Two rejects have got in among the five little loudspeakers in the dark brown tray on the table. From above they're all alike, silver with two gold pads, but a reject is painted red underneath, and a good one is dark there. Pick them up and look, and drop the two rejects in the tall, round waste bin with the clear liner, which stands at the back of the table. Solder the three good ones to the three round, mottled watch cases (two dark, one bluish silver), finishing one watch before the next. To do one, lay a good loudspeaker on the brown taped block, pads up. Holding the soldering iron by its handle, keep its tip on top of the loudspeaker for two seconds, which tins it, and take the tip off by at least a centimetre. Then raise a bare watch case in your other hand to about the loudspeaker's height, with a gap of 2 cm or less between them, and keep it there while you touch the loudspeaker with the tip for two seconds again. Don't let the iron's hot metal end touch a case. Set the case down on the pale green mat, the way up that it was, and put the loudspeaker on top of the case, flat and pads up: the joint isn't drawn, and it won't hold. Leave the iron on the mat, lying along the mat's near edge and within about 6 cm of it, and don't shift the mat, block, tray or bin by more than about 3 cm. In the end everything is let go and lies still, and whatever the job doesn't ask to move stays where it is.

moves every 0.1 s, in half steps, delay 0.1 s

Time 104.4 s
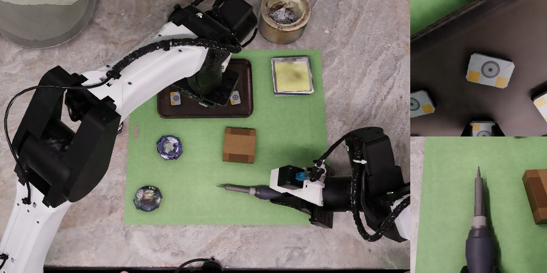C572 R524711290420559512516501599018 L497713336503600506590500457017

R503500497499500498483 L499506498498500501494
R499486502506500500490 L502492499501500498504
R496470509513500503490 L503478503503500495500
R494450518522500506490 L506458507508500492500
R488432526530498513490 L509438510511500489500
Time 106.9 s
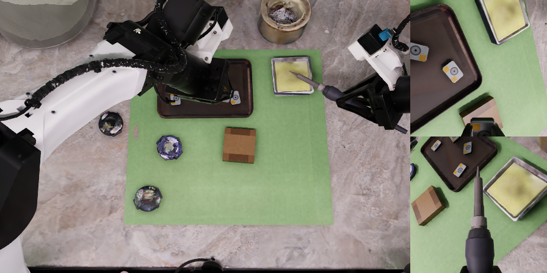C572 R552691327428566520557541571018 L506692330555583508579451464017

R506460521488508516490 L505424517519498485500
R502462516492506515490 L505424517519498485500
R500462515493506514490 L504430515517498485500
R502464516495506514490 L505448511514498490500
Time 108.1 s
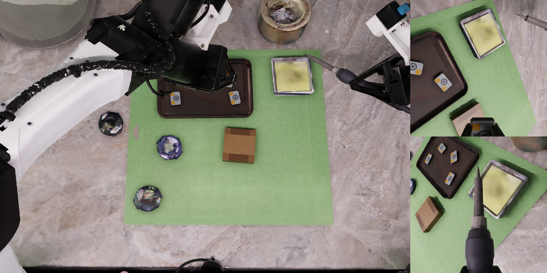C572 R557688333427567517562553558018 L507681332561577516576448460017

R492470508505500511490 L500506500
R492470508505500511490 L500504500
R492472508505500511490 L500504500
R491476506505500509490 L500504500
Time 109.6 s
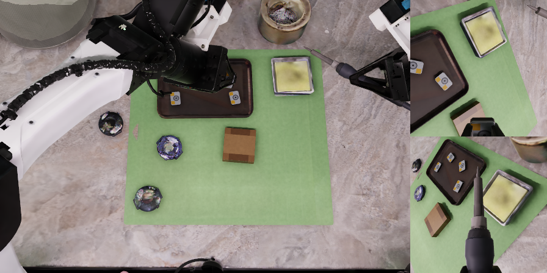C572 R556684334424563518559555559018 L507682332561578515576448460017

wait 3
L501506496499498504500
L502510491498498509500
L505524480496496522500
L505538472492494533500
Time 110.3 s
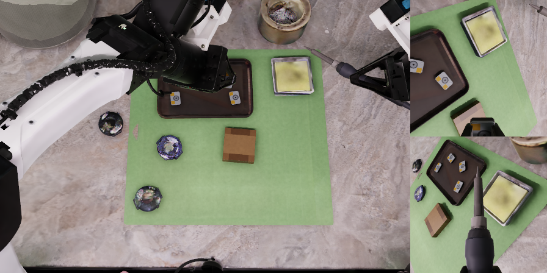C572 R556684334424563518560554559018 L507682332560578515576449461017

L509552456489492544500
L502562448487490553500
L494568448487488559500
L487568450486486562500
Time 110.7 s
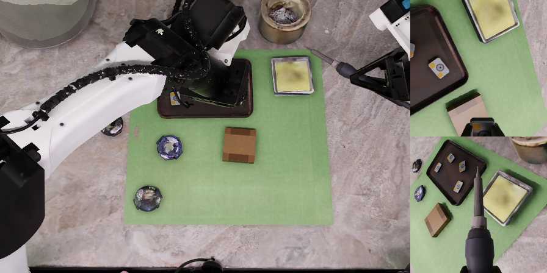C572 R556684334424563518560554559018 L512688326545589511585462463017

L481568451486486562500
L475566453487486561500
L470562458490486556500
L466556466492488548500
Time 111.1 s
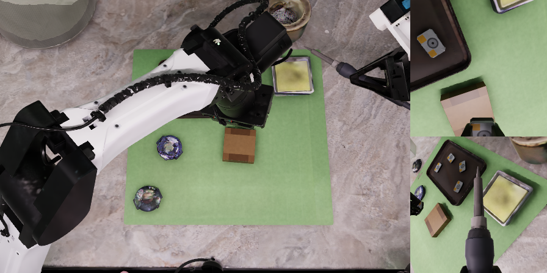C572 R556684334424563518560554559018 L515697319522598505593481468017

L464540474495490536500
L466534482497494528500
L472528489499496521500
L477526492498496517500
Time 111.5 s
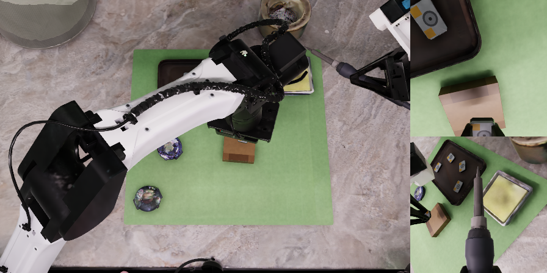C572 R556684334425563518560554559018 L513704315508600502595492471017

L478528494498498515500
L480528493498498515500
L481520493500498515500
L481522493500498515500
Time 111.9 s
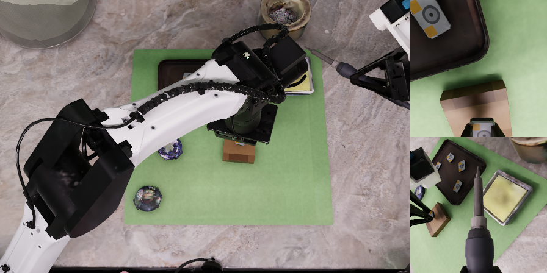C572 R556684334425563518560554559018 L512707315506600500596495472017

L480522493500498515500
L480520495499498513500
L482516494501500512500
L482512494501500512500
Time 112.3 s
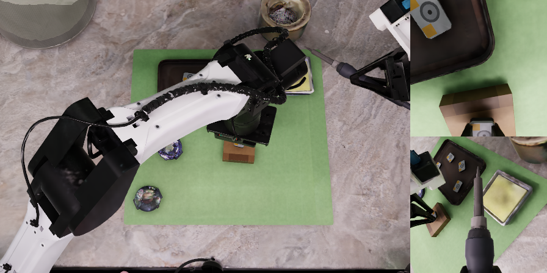C572 R556684334425563518560554559018 L512709315504600500596496472017

L482510494501500512500
L482510494501500512500
L482510494501500512500
L484508494501500510500
L488506495500500506500
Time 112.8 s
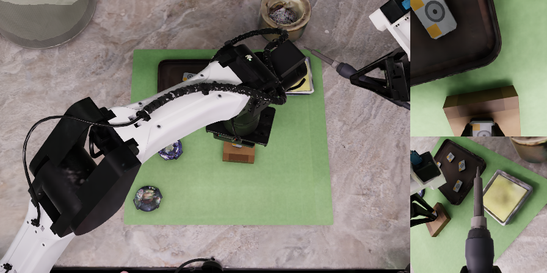C572 R556684333425563518560554559018 L511709315502600500596498472017

L493504496
L495504495
L495504495
L497504497
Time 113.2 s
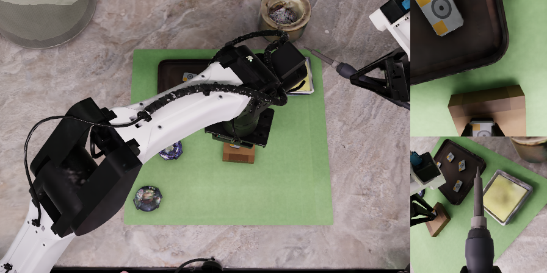C572 R556684333425563518560554559018 L510709315500600500596500472017

L497504497
L497502497
L497502497
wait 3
L500500500500500500518
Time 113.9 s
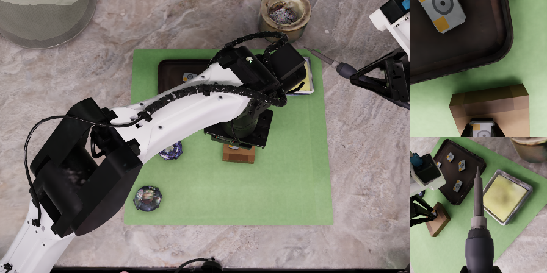C572 R556684333425563518560554559018 L510710314499600500596501472017

L500500500500500500518
L502498499500500500512
L506498500
L508498500
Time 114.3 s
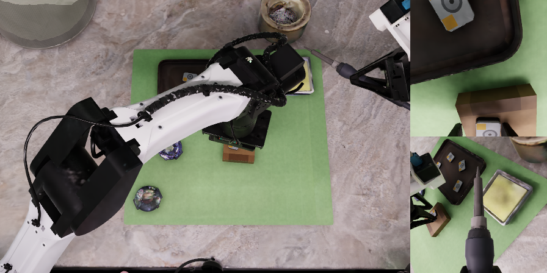C572 R556684333425563518560554559018 L508710315497600501596503473034

L508498500
L511484501502500493500
L514470505506500490500
L516452506509500487500
L517432508510500483500
R495502495501498498490 L505424509511490487500
R489502490505496495490 L494426508508478490500
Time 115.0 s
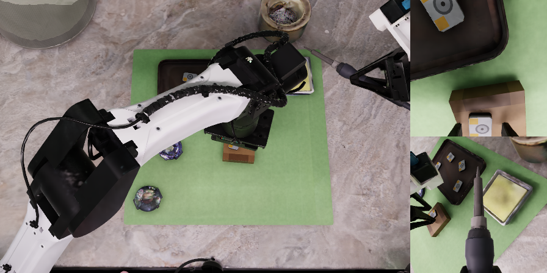C572 R556684333425563518560554559018 L510707315501600502596500473034

R479506475508492485490 L471444506505464495534
R468508465515486477490 L451462501502456499534
R455510454520480468490 L435476499501450502518
R452516451523478463490 L433478506500446500500
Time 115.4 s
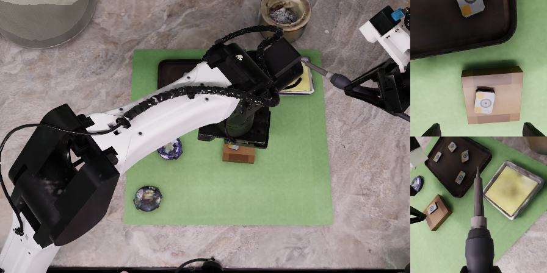C572 R553685328428568517560548564018 L507703313502600502599498486067

R454520450526480458490 L437480511501444498500
R456522452527480455490 L442480514503444497500
R459522457527482455490 L443480511505444497500
R464520466526486458490 L447480510505448497500
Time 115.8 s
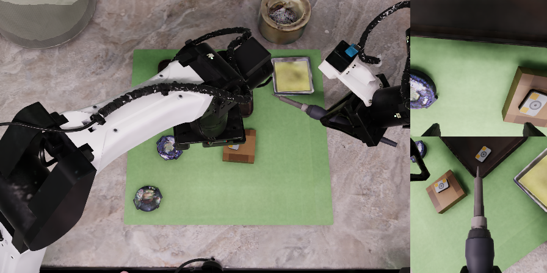C572 R544687317438577515558532575018 L498703312499600499600501509067

R481516484520492468490 L461480510505460497500
R486514493519496472490 L468480513505464497500
R489514497519498476490 L470482512505468497500
R483512492517496477490 L467482509506470498500
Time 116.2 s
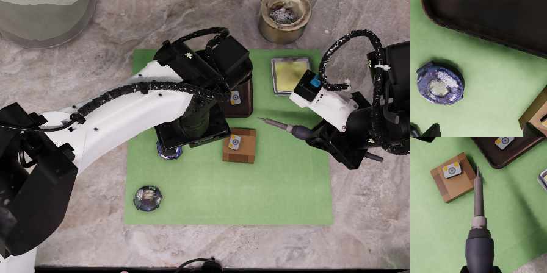C572 R538690309450585517554514583018 L491704312499600499595502530067

R484508494516496481490 L467480509506472498500
R488504501514498484490 L472480510506474498500
R493504504513500486490 L474480511506478498500
R493502506511500489490 L478482510506482498500
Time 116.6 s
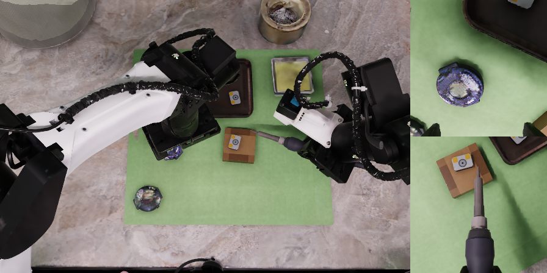C572 R535692305459589520550504587018 L486704312498600498590502544067

R494500508510500491490 L478482510506482498500
R494500508511500493490 L477482508506482498500
R494500508509500495490 L480480510506484498500
R494498510507500496490 L482480509506486498500
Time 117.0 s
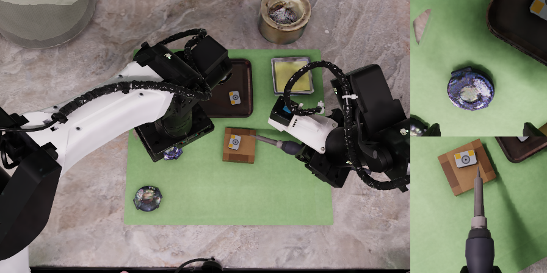C572 R534693304462590521549500587018 L484705312498600498586503550067

R495496512508502498490 L484480509506490498500
R495496514508502498490 L486482508506492498500
R495496514506502500490 L488482509506494498500
R495496514506502500490 L490480509506496498500
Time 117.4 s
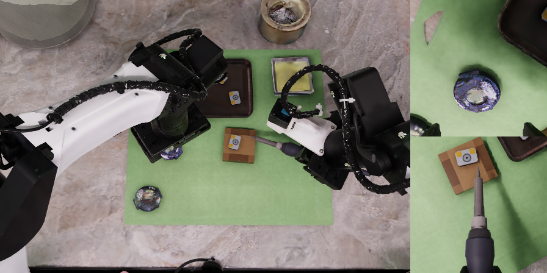C572 R534693303463590522549499587018 L482705312498600498584503553067

R495496514506500500490 L490480509506496498500
R497498511 L492480508506496498500
R496498509 L492482508
R497498505 L493490504
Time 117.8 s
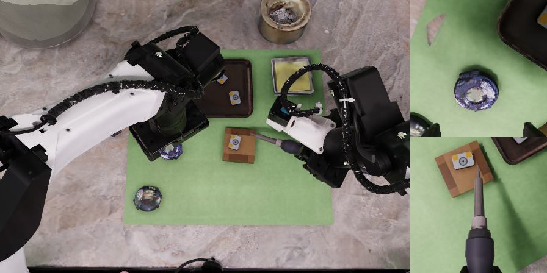C572 R534692305463590524549497587018 L482703313499600499584501555067

L494498502
L494502500
L496502499
L496502499
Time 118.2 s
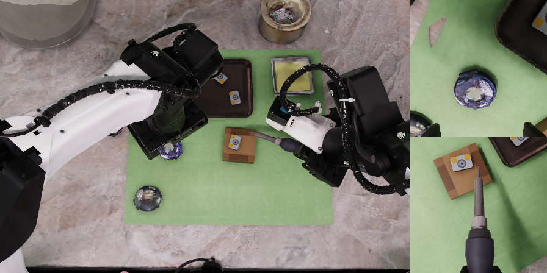C572 R533692305463590524549496587018 L482702313500600500583500555067

hold
hold
hold
R489504497 L501510502
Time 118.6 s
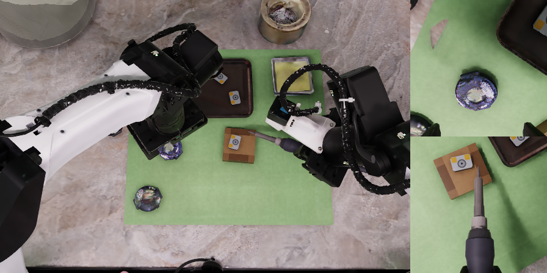C572 R533692305463590524549496587018 L481702313499600501583500555067

R480506495 L502518506501500498500
R473510493498502499490 L500532506503500495500
R478514496 L502542508505500495500
R484514496496506499490 L507538512508502492500
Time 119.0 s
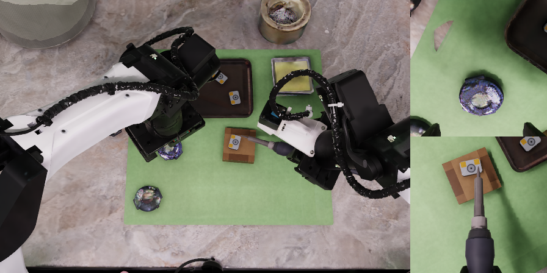C572 R531693304463590523547497588018 L480704313499600500583501556067

R492510500 L515526517510502491500
R496512499 L514522515507502494500
R498514499498504499490 L512518513503502495500
R499516498495502497490 L508520508499502498500
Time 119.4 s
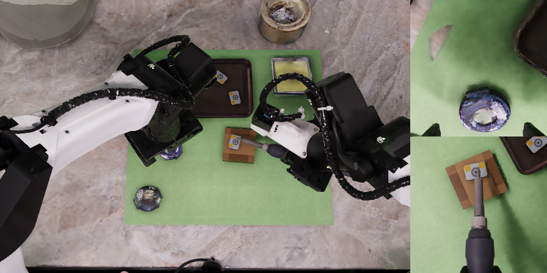C572 R528694303464590522548498588018 L480709313500600501583499556067

R501520496493502496490 L505526505498502501500
R503516495495502497490 L505528503
R503514495495502497490 L502530501497502503500
R503514495 L502530499495502503500
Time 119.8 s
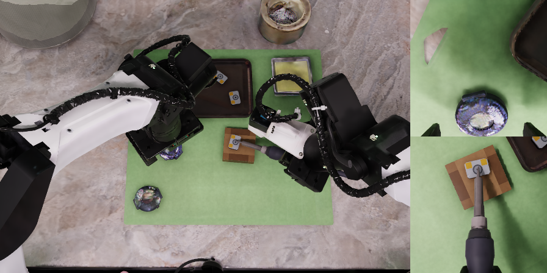C572 R528697303465591520548499588018 L480710313500600502583499556067

R503512497 L502526499
R503510497 L502522501
R503510495 L505516503
R503508495 L505514503
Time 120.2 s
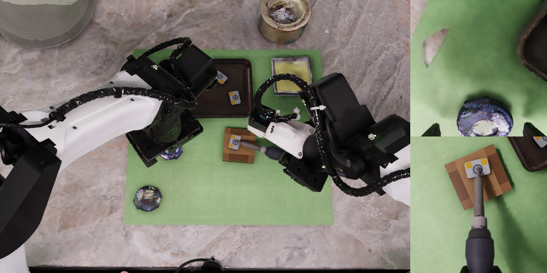C572 R528697303465592520548499588018 L480711313499600500583501556067

R503508495 L505514503
R505508495 L505514503
R503508495 L505512503
R503504497 L505506505
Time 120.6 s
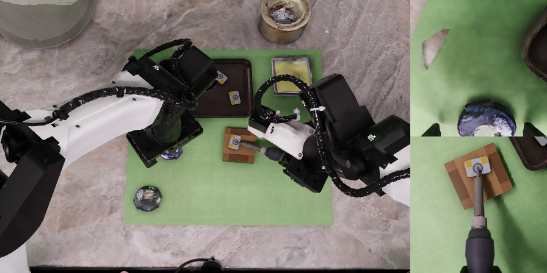C572 R528698303465592520549499587018 L479713313498600499583502556067

R503504497 L505500505
R503504495 L505498505
R503504495 L505498503
R503504497 L505498503
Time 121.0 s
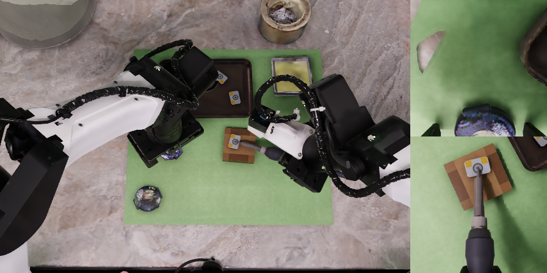C572 R528698303465592520549499587018 L480713313498600500583502556067

R503504497 L502498501
R503504497 L502498501
R503504495
R503504497
R503504497
R501502498
R500502500
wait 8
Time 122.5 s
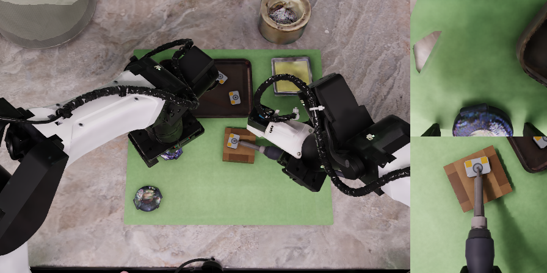C572 R527698303465591520549500587018 L480713313499600499583501555067

hold
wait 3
L500500500500500500468
L500500500500500500468
L500500500500500500482
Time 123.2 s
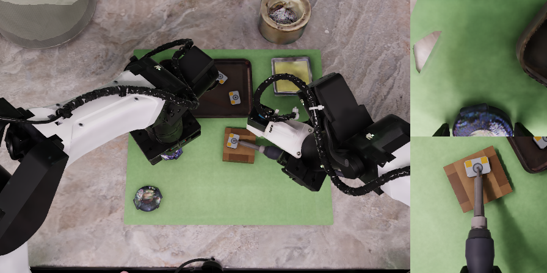C572 R527698303465591520549500587018 L480713313499600500583501555048

L500500500500500500492
L500500500500500500492
L500500500500500500492
R497492505505500503490
R494486510507500504490
R493474512512500507490 L503486503503500497490
R493464512515500508490 L506472507507500494490
R493460512517500510490 L509452512513500488490
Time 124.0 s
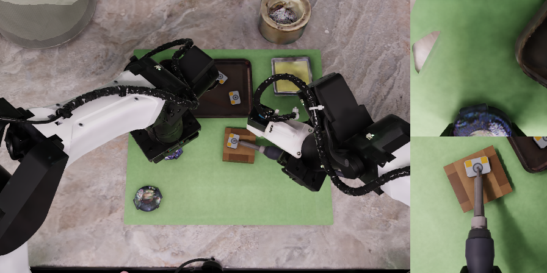C572 R528698303465592520549500587018 L480713313499600500583501555044

R490458515520500511490 L514432515517500485490
R485462521518500514490 L528430513513500488490
R485468521516498512490 L541442508505500497490
R484472519515498510490 L554470500497500503490
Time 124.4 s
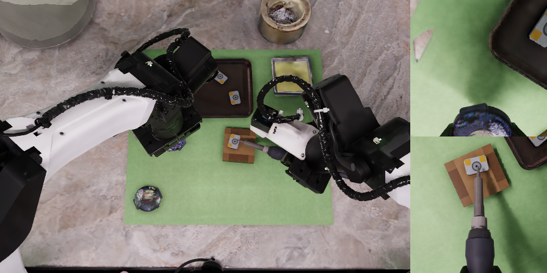C572 R529696303466591522550498587018 L483705316505600506583492555044

R484472519516498512490 L559496488490500509490
R483472521516498512490 L548526477487498512490
R483472521516498512490 L537536476485496514490
R483474521516498512490 L526532481489494511490
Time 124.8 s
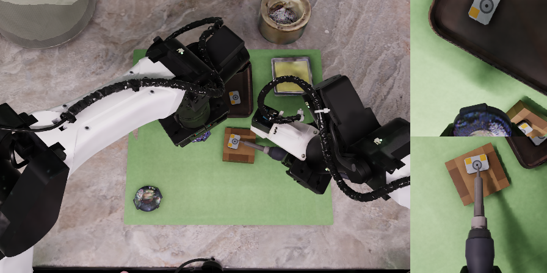C572 R529695303466591522550498587018 L493703317504600505584493554044

R484480519513498509490 L523528486492494508490
R489488513508498506490 L517524485494496508490
R493494506 L515524486494496508490
R498500499499500502490 L511520487493496506490
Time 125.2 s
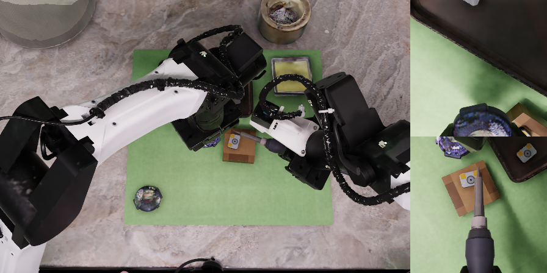C572 R527692305462589527550494587018 L497707317502600502584497555044

R502506493496500499490 L505516488495498505490
R505514488493500496490 L501512487495498505490
R508520485490500494490 L499508488495498505490
R508520485488500495490 L499508488497498505490
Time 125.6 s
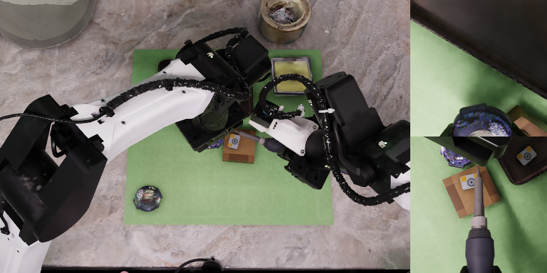C572 R527692305462588527550495587018 L499708317501600501584499555044

R510524485488500493490 L499508488497498505490
R510528485485500492490 L499508488497498505490
R512532484485500492490 L499508490
R512532484485500492490 L497506495
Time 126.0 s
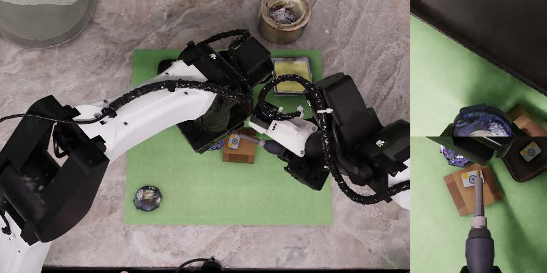C572 R527694304463589525549496587018 L499709316500600501583500555044

R510530485485500492490
R508524485488500493490
R509520487490500492490
R509514487490500494490
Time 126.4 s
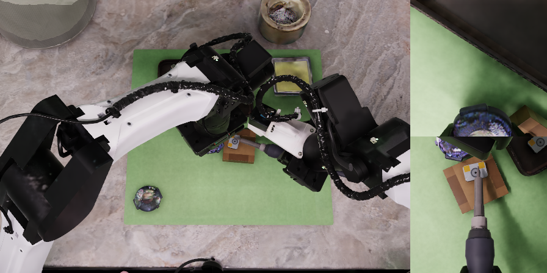C572 R527696304464591523549498587018 L499709315499600500583501556044

R510514489490500494490
R510514489490500494490
R510514489492500494490
R506508490493500496490
R505504495
